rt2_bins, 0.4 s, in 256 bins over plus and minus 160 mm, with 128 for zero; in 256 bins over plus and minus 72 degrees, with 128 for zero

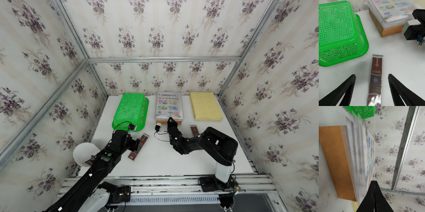R 397 -81 120, 99 -4 -11, 11 0 99, 2. L 276 172 121, 66 -33 -67, -45 -89 -1, 69. Camera -40 43 786, 65 -6 -76, -10 -99 0

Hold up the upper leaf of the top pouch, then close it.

0 127 128 128 128 128 128 255 128 127 129 127 128 128 59
